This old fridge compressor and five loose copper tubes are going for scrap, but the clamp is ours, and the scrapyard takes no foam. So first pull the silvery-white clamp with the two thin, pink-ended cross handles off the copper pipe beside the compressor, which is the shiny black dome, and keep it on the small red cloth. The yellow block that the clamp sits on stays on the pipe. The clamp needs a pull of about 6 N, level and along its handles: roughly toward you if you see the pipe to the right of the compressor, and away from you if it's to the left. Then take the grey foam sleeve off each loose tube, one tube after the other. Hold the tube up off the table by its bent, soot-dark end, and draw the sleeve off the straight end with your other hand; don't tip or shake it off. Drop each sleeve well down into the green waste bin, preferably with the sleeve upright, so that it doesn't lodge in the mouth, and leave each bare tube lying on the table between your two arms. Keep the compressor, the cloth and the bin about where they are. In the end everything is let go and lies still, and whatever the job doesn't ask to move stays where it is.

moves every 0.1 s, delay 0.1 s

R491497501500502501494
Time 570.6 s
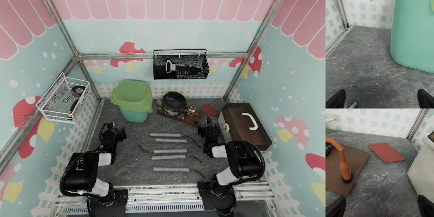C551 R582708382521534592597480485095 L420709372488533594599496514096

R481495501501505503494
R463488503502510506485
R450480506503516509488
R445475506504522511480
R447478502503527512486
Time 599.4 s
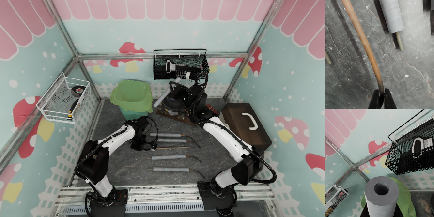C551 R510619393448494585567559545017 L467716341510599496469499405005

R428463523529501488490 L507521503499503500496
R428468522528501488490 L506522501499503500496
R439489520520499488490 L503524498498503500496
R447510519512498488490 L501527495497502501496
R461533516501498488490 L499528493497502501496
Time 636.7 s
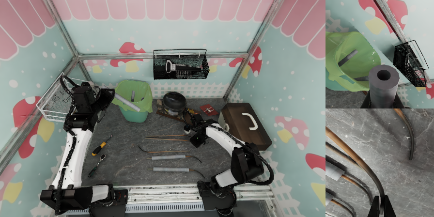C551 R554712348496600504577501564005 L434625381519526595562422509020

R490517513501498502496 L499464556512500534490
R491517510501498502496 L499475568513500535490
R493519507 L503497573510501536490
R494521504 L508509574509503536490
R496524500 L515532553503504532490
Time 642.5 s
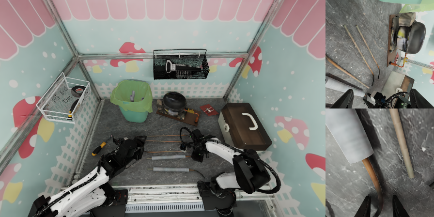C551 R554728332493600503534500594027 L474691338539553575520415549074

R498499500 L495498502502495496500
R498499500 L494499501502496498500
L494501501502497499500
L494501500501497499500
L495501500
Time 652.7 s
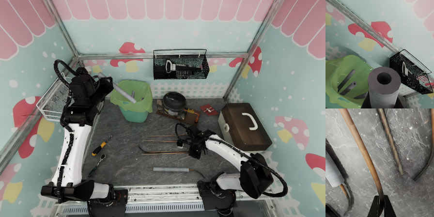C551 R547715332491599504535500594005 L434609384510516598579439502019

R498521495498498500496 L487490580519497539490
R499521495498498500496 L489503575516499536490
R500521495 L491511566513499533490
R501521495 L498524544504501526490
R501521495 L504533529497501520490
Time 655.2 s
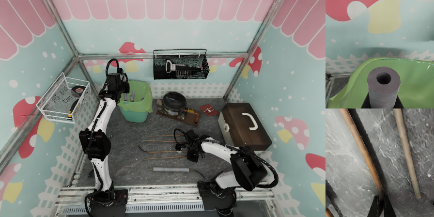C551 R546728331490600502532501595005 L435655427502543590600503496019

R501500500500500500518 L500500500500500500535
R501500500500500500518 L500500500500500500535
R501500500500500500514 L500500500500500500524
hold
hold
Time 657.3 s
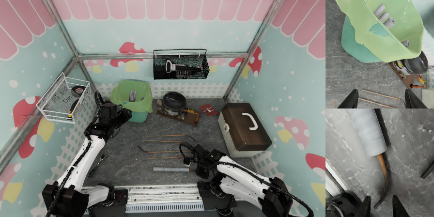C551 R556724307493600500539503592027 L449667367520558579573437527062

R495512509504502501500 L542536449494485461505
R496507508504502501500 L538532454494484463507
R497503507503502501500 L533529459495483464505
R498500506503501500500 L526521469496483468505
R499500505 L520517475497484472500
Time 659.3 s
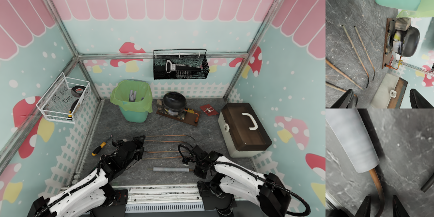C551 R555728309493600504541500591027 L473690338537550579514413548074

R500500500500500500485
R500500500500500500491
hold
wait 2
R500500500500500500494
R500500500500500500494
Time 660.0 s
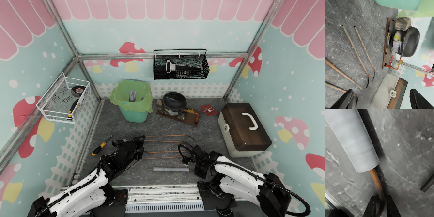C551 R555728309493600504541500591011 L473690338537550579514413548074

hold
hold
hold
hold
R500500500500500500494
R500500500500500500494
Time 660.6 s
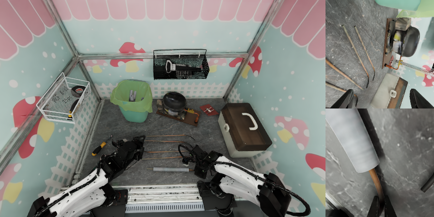C551 R555728309493600504541500591005 L473690338537550579514413548074

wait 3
R500487500
R501474499
R500452512500502500496
R498435524500504501496
R493439545500508500496
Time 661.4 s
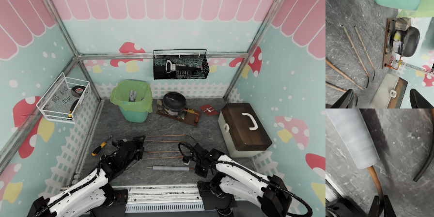C551 R554720311493600504542499591005 L473690338537550579514413548074

R488453558498510499496
R472468553496510498496
R457471546498511500496
R451472532501510502496
R453474521501511502496
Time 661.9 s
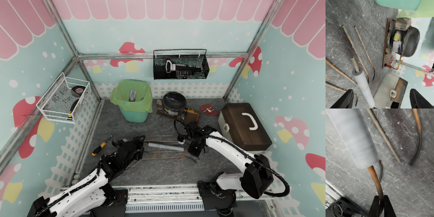C551 R544704332495600504553500585005 L473690338537550579514413548074

R467482512500511501496
R478488507499509500496
R490492504500507499496
R496493503500505500496
R498495503500503500496
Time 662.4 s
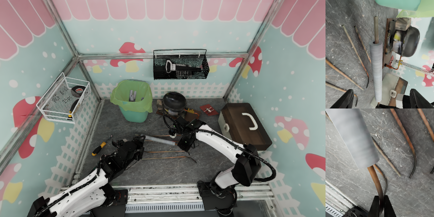C551 R532699336494600504560500580005 L473690338537550579514413548074

R498495503
R498495504
R497494505
R498495504
R499498503
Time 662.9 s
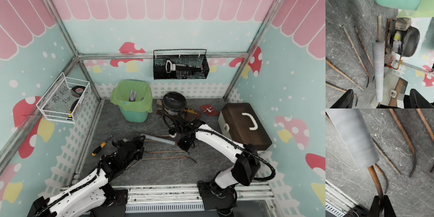C551 R532698337494600505561500579005 L473690338537550579514413548074

hold
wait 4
L503506508
L506511517
L511518530
L514519541501501497500
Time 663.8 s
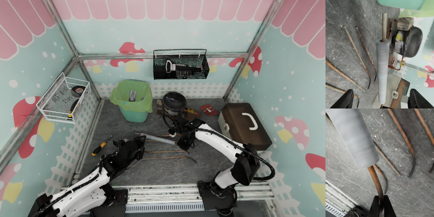C551 R531698337494600505561500579005 L474693340536552577516415550074

L517515542503501496491
L519505539505502494491
L519494531507502493487
L516488527507502493492
L512483520507501494478
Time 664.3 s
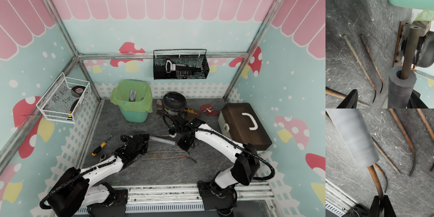C551 R532698337495600504561500579005 L478706351535556575518418554061

L508482515506501495481
R498499501 L506483512505500495490
R498499501 L504487509504500496500
L503488509503500497500
L503488509503500497500
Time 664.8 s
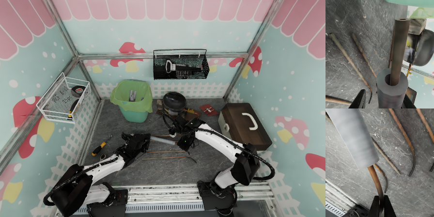C551 R532698337495600504561500579005 L479704354537553577516415551041

L503490508503500497470
L502493505502500498470
L501497502501500499483
L500499501500500500491
L500499501500500500491
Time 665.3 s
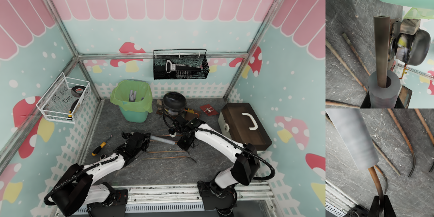C551 R532698337495600504561500579005 L480702356538550578514414549020

L500499500500500500491
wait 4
R509500496 L488500503
R518500494 L476500507
R535500489 L458500511
R548501484 L447501511
R553501480 L441504509
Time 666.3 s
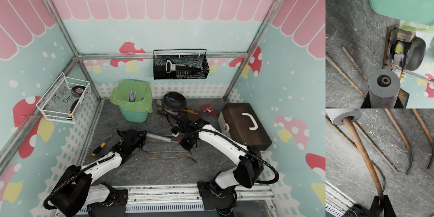C551 R537697337493600506563500578005 L471701360536549579512413548019

R553503479498497498496 L442507506498504500490
R546504481498497498496 L445509504498505500490
R539505483497497498496 L448509503497507500490
R528505486497496498496 L454502504499508502490
R520506488497496498496 L458493507500509503490
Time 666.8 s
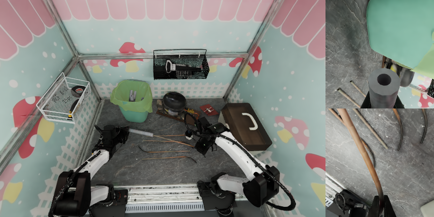C551 R556696332493600507564500577005 L442700367531549581509413549019

R509509488498496498496 L477464504506508510490
R502511487498495499496 L492442501510507515490
R495515484498494499496 L505425497513505520490
R491519482499493499496 L505418496514502522490
R486524478499491500496 L502421496513499524490
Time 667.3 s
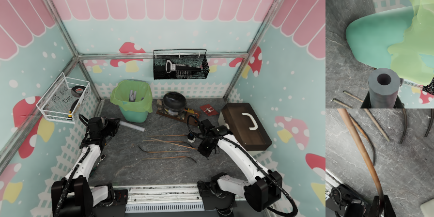C551 R558698328494600505559500580005 L433679371529541587525409535019

R484526477500492500496 L498428496511496524490
R482526478500492501496 L496432496510494525490
R482526480501493501496 L495430497511494525490
R484525484501495501496 L494427499513494526490
R486524486501496501496 L493425502514493527490
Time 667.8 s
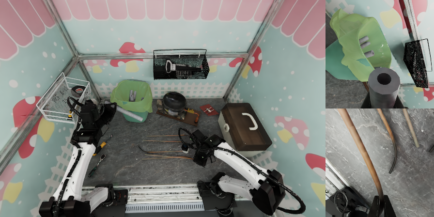C551 R551707318493600502546501589005 L434643372518526595550415514019

R489522490 L492431510516493530490
R491521492501499501496 L492437518517492533490
R494520495 L491452528518492535490
R495519496 L492458536521492536490
R497519497501500500496 L492471545523493537490
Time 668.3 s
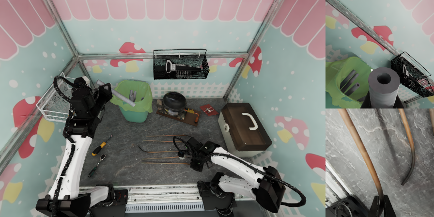C551 R547715314492600502541501591005 L431614379506506600578437499019

R497519497 L492479550526494537490
R499521498 L495495553521497535490
R500521498 L497509554515498533490
R501521499 L501531546501500526490
R500521499 L507545538490502519490
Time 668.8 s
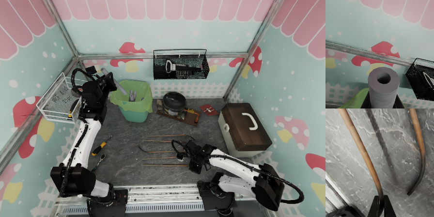C551 R546721313492600502540501592005 L429615400503490599597475494019

R500520499 L511549529483503513490
R501520499 L512552525478503510490
R501516500 L513562525474503508490
R501514500 L515573526470503507490
R502510500 L516575524469503506490
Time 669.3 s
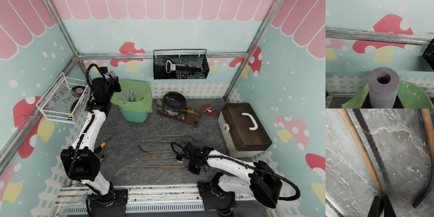C551 R546726313492600502540501592005 L430632413505511599599490496019

R503508499 L514571519471503505490
R504507498 L510555511477502504490
R504506497 L507541505483501503490
R505506497 L506525501489500502490
R504505497 L506516500494500501490
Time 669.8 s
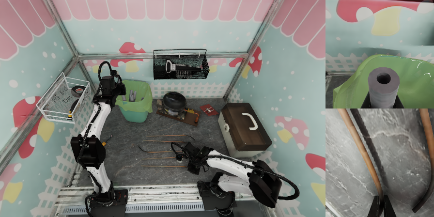C551 R545727314491600503540501592005 L433652420507539592600493496019

R503503498 L506511499496500500490
R501502500 L505509500
L505509500
L505508500
L504507501
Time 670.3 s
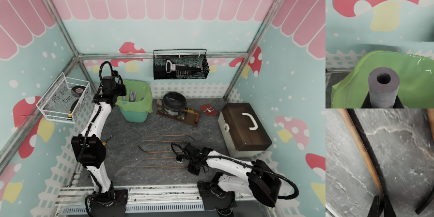C551 R546728313491600503541501591005 L433653419507541591600494495019

R502500499 L502506501
L500505501
L499502500
hold
hold
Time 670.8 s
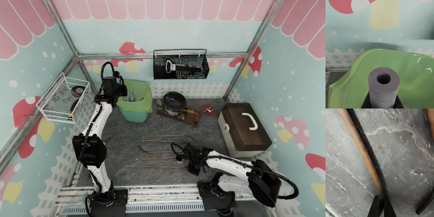C551 R546728313491600503541501591005 L434655420507543590600494495019

hold
R500500500501500500518 L500500500500500500534
R500500500501500500518 L500500500500500500534
R500500500500500500514 L500500500500500500524
R499499501
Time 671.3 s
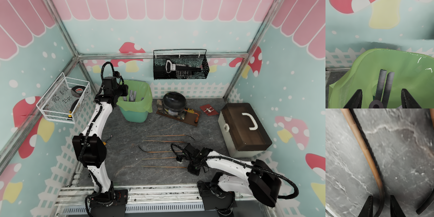C551 R546728313492600503540500591021 L434655420507543590600494495051

R499499501
R499499501
R499499501
R499499501
R499489501 L499498489
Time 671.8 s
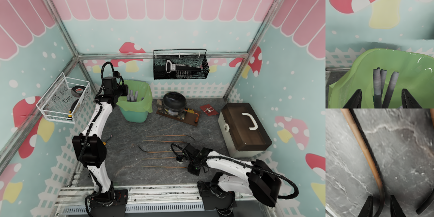C551 R546728313492600503540500591021 L434655420507543590600494496052

R499479501 L499496479
R500463501 L497493456
R501452500 L496480438
R505453497 L495468430506500499500
R508460494497499497500 L495462432508500499500
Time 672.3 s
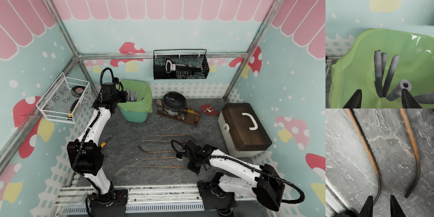C551 R544717315489599506541499591021 L434659407507549587600494496052

R510473491496499496500 L495471443506500499500
R510481492496499496500 L496485453503500500500
R508489494497500497500 L497496467
R505494496 L497502474
R503496498 L497503484
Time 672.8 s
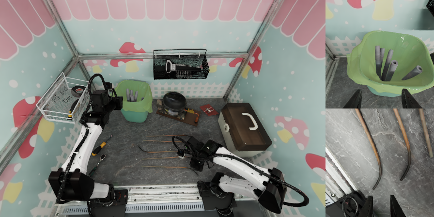C551 R546708313491600504541500591021 L433649388507542591600494496052

R501496499 L498502489
R500496500 L498501492
R499496501 L498500493
R499497501 L498500493
R500498501 L499499493
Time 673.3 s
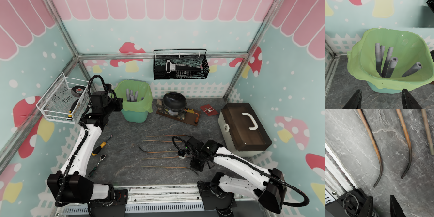C551 R546707313492600503541500591021 L433650386507543590600494496052

L499498494
L499497496
L500499498
hold
hold
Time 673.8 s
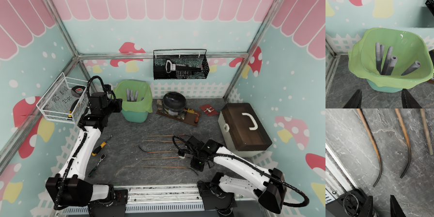C551 R546707313492600503541500591021 L433649384507543590600494496052

hold
hold
hold
hold
hold
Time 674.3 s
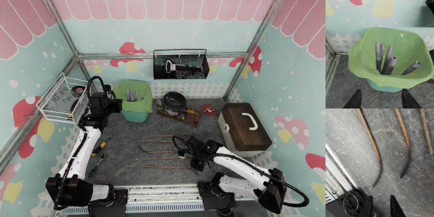C551 R546707313492600503540500591021 L433649384507543590600494496052

hold
hold
hold
hold
hold
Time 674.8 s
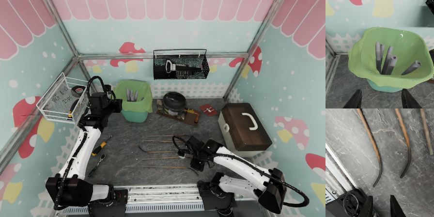C551 R546707313492600503540500591021 L433649384507543590600494496052

hold
hold
hold
hold
hold
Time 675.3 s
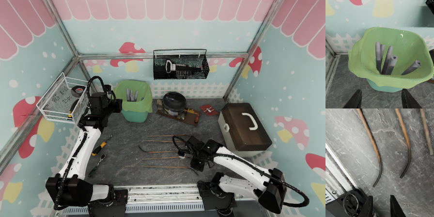C551 R546707313492600503540500591021 L433649384507543590600494496052

done
